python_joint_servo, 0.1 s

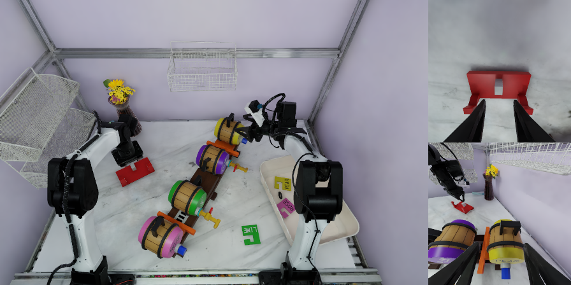R joints -1 111 87 -7 -55 -32, 512 -174 226, 50 81 -30, 86 -50 8, 68. L joints -6 119 99 -60 -8 -39, 439 282 82, 17 12 -98, 55 -84 0, 44. Camera -126 -55 884, 64 -1 -77, -2 -100 0
right.servo_j([-0.014, 1.941, 1.516, -0.125, -0.962, -0.563])
right.gripper.move(0.068)
left.servo_j([-0.096, 2.079, 1.723, -1.052, -0.140, -0.673])
left.gripper.move(0.044)

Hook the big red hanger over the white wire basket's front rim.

right.servo_j([-0.030, 2.002, 1.574, -0.125, -1.037, -0.522])
left.servo_j([-0.095, 2.081, 1.721, -1.047, -0.139, -0.669])
